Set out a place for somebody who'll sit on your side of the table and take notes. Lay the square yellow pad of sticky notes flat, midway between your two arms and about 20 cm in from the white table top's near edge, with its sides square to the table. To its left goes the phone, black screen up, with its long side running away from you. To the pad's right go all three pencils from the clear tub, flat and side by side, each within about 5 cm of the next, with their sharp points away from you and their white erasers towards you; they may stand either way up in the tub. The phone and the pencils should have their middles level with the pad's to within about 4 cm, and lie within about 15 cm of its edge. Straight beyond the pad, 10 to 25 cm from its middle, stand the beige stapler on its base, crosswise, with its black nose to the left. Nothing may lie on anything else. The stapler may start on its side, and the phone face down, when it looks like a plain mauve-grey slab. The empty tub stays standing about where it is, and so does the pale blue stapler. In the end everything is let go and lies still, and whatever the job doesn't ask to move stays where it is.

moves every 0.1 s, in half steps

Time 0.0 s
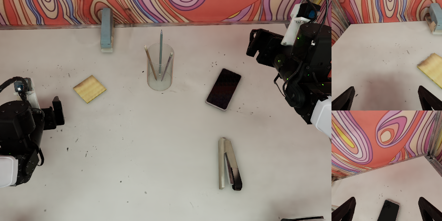C562 R571624369497538593596526492092 L417663343479544587598510518093

L514516499488512503500
L528532498476526506500
L554538508463550509500
L577534521457568511500
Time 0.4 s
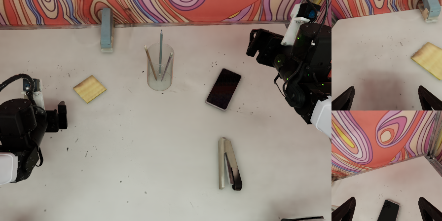C562 R571624369497538593596526492092 L422667344489553584599514503093

L598522539459588507500
L609522546460600505500
L609520548466602500500
L605514547474600494500
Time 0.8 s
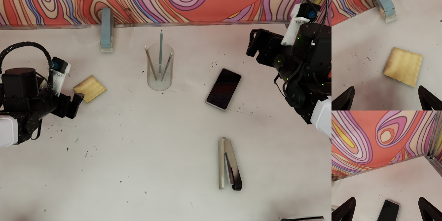C562 R571624369497538593596526492092 L437666356523564573590515458093

L587508542485584491500
L571502539491570489500
L548500531497546492500
L528498530500530494500
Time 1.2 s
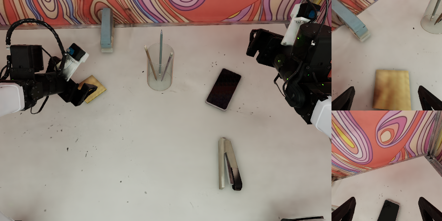C562 R571624369497538593596526492092 L447666366546565560573511433093

L513500515500516496500
L506502504498510498500
L502502498498506498500
L502502500498506498500
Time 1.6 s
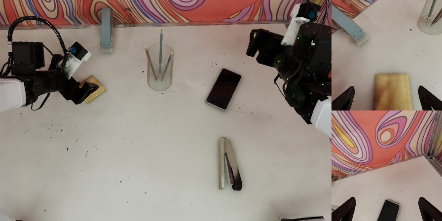C562 R571624369497538593596526492092 L448666367548565559570511430093

hold
hold
hold
hold
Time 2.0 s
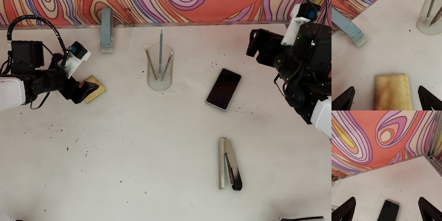C562 R571624369497538593596526492092 L448666367550565558569511429093

hold
hold
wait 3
L498514498496498500500
L498528496492498499500
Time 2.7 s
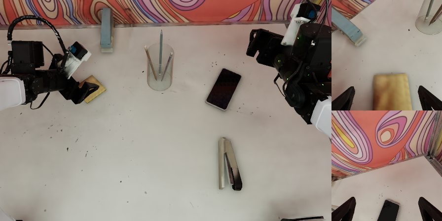C562 R571624369497538593596526492092 L448667367550565557569509428093

L498544494488498499500
L499550492486498499500
L497552490486498499500
L497552490486498499500
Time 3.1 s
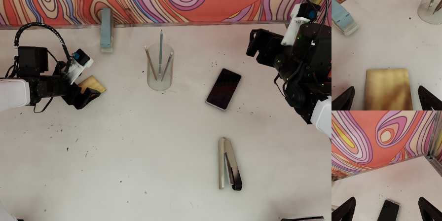C562 R571624369497538593596526492092 L448675365550569552569504428093

L497546490486498497500
L499542490488500497500
L501528492492500497500
L501526488492500499500
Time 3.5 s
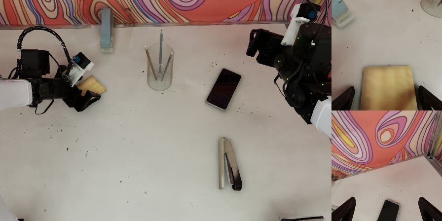C562 R571624369497538593596526492092 L447679366551570550569501427093

L501528484490498501500
L499528484490498501500
L499520488492498501500
L499510490494498502500
L499512490494498502500
L501512490494498502500
L499512490494498502478
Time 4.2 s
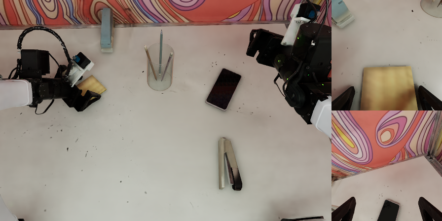C562 R571624369497538593596526492092 L447679366552570550569501427088

L499512490494498502478
L499512490494498502489
L499512490494498502500
L499512490494498502500
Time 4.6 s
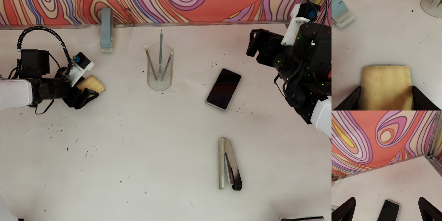C562 R571624369497538593596526492092 L447679366552570550569501427072

L499512490
L499512490
L499512490
L499512490
L499510490
L499510490
L499510492
L499510492
L501508492
L498508494
L498508494
L498508494
L498508494
L498508494
L498508494
L498508494
L498508494
L498506494
L498490498502498500500
L498472502506498500500
L512456501510502501500
L526438502516508501500
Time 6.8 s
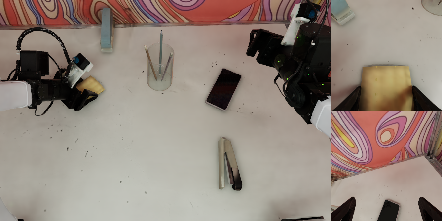C562 R571624369497538592596526492092 L447679364550571550570501428072

L547424487520514497500
L568410477524522496500
L594410450524532494500
L607412437525538492500
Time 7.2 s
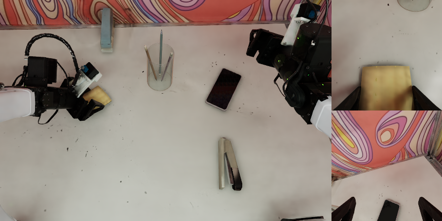C562 R571624369497538592596526492092 L456677352552574542564498423072

L620418420523544492500
L626424415523548490500
L631424411523552488500
L631426409523556486500
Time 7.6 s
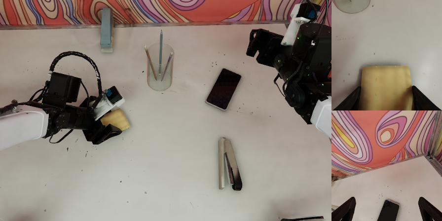C562 R571624369497538592596526492092 L473675331559576527546496411072

L633424411523558482500
L637424411521560479500
L631436429524556476500
L626446445526552474500
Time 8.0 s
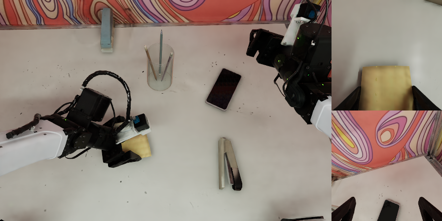C562 R571624369497538592596526492092 L488674315563577511523494403072

L604456473528540472500
L593460494530532468500
L569472513526522470500
L555476520524516472500
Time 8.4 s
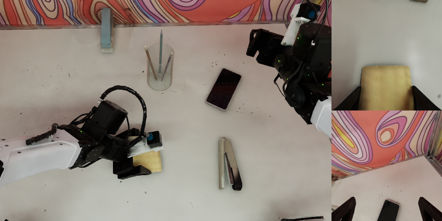C562 R571624369497538592596526492092 L497678307565576503510496401072

L548470525522514471500
L544468525520514473500
L541472519516512477500
L535476514513512481500
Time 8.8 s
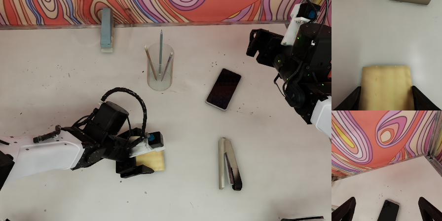C562 R571624369497538592596526492092 L499679308568573505508499400072

L529478510511510483500
L528480508509510485500
L520484507507506488500
L511488509503504492500
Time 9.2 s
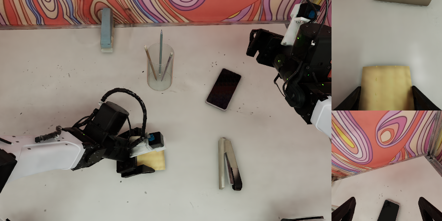C562 R571624369497538592596526492092 L499679309569572506508500400072

L512488507503504492520
L512486507503504492520
L514486507505504492511
L513488509505504492500
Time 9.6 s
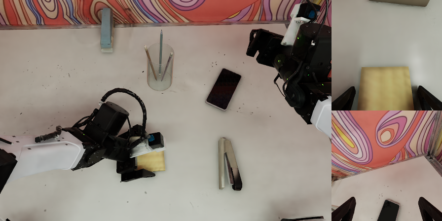C562 R571624369497538592596526492092 L499679308570572505507500400091

L513486509505504492500
L513488509505504492500
L513488509505504492500
L511488509505504492500
L512488507502502494500
L510488507
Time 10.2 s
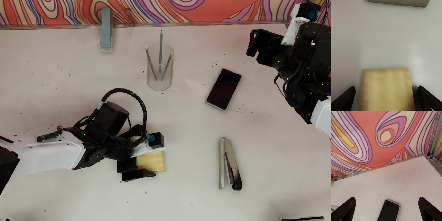C562 R571624369497538592596526492092 L500679308570571504506500400091

L508488505
L508488505
L506488504
L506488504
L506490504
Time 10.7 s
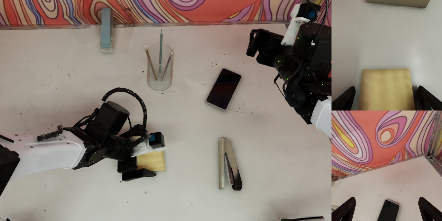C562 R571624369497538592596526492092 L500679308570571504506500400091

L506490504
L506490504
L506490506
L504492506
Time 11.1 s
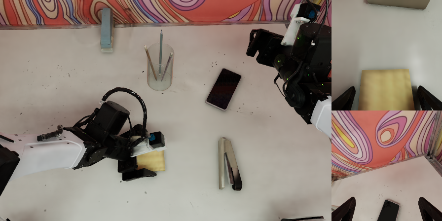C562 R571624369497538592596526492092 L500679308571570504506499400091

L504492504
L502494504
L502494502
L502494502
L502494502
L502496502
L502496502
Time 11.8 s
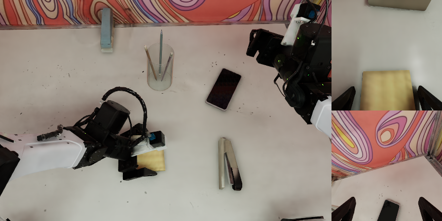C562 R571624369497538592596526492092 L501678309571570504506500400091

hold
hold
hold
R496522496490504503500 L500490502502500498500
R495542492479508507500 L502484502504500498500
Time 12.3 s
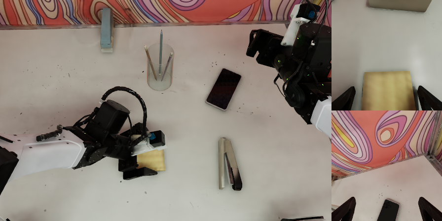C562 R571625369497539592596526492092 L501677309572569505506501400091

R485578485463514509500 L502468506508500495500
R479604485449520510500 L503456508513500493500
R471624484439528510500 L485448517516492495500
R467632482433534505500 L466446522516486499500
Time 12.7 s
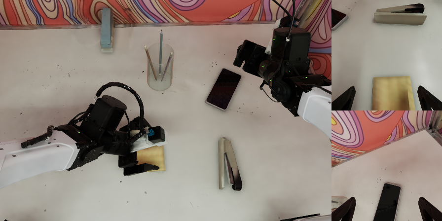C562 R567638367499558582594527481092 L502670311575565509506508400091

R463632483436538500500 L424458529515472509500
R463630485440538492500 L390478530511460519500
R470608492453532489500 L351498532506446528500
R476586496465528486500 L331508534504438534500
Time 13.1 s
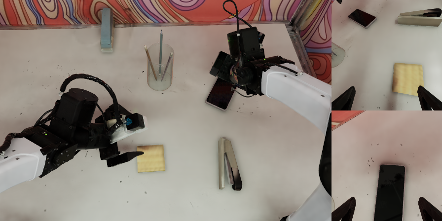C562 R557661367511582557591515461092 L486658318570563533526520406091

R484552503479520488500 L319510537503432536500
R487528511491514491500 L315510537501428538500
R493508512498510494500 L315508537501428538500
R499496512502506496500 L315506537499428538500
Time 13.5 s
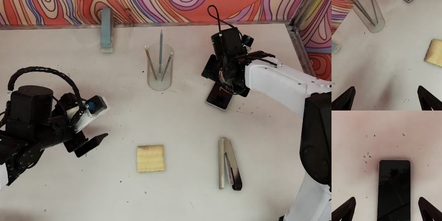C562 R554667368515585551589511456092 L459653326544567559555531423091

R501494508502506496500 L317502537499428536500
R502496506 L321494540500430534500
R502496506 L343482539502438530500
R502496506 L363476539502446526500
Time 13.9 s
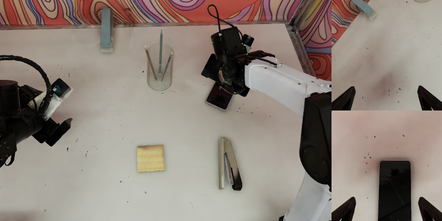C562 R554666369515584552589511455092 L434650332513570571573541446091

R502496506 L402488525499462520500
R502496506 L431504513493474514500
L458514503491484509500
R504504498 L472514500491490507500
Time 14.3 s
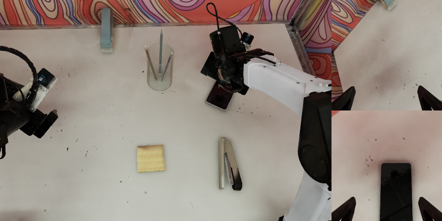C562 R554666370517584552588511454092 L426648335502570572577545454091

R504504496 L480510501494492506500
L482508501496492506500
L482508503496492506500
L482508503496494506500
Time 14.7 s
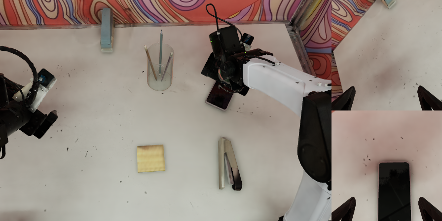C562 R554666369518584552588510454092 L425649335501570571577545454091

L486506501496494504500
L490504499
L496502500
hold
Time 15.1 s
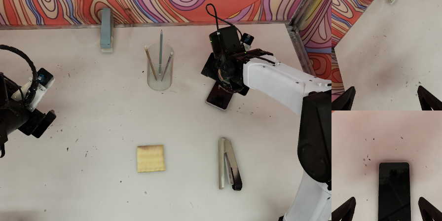C562 R554666369518584552588510454092 L424649335498571570577545456091

hold
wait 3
R500516498496498500500
R500530496492498497500
R503546492488498497500
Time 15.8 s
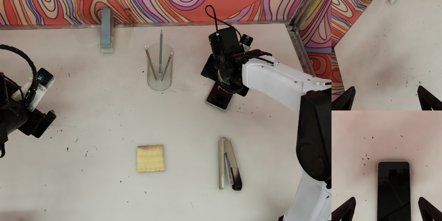C562 R554668369519585550588508453092 L423649335498571570577545456091

R503554490486498495500
R505558488486498495500
R505560486484498495500
R505554486486498495500
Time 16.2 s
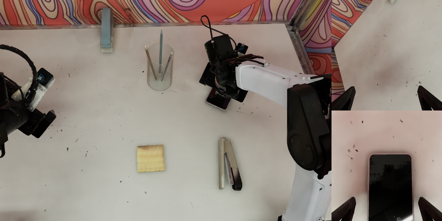C562 R555677367521588543588502453092 L423649335498571570577545456091

R505548486488498497500
R505532488492498497500
R505526490492498497500
R505526488492498497500
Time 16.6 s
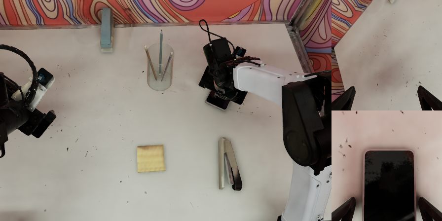C562 R555680367522588542588501453092 L423649335498571570577545456091

R505528488492498497500
R505520490494498500500
R502510494496498500500
R502510494
R502512494
R502512494496498500460
R502512494496498500460
R503512492496498500460
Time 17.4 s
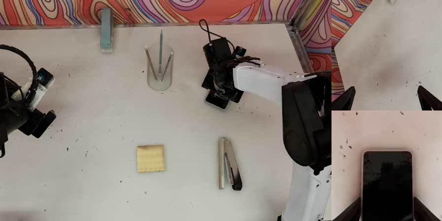C562 R555680367522588542588501453073 L423649335498571570577545456091

R503512492496498500460
R503512492496498500460
R503512492
R503512492
R501512492
R501512492
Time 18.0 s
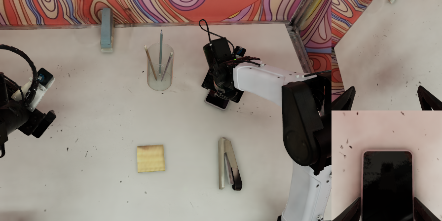C562 R555680367522588542588501453073 L423649335498571570577545456091

R501510492
R501510492
R501510492
R501510492
R501510492
R501510492
R501510492
R501510492
R501510492
R501510492
R500494496500500502490
R498476500504500504490
R494460494508502505490
R489446487510502507490
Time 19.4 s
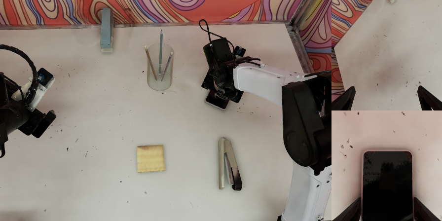C562 R555680367521588543589501454073 L423649335498571570577545456091

R478430464510504507490
R466412447510504507490
R444404418510502505490
R429398401510500505490
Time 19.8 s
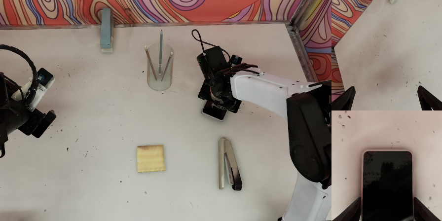C562 R551678357521590538590498456073 L423649335498571570577545456091

R419394392514498503490
R419396390516496503490
R419402392518492501490
R421408394518490501490
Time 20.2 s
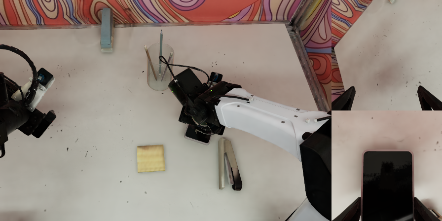C562 R533670332515592537595497468073 L423649335498571570577545456091

R402418413520486501490
R387428428522482504490
R369438447522480506490
R354444464522480508490
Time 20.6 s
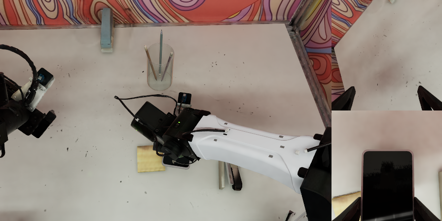C562 R513667315509591540599496486073 L423649335498571570577545456091

R348458471522482508490
R350468469518482505490
R354468470518484505490
R356464472518486505490
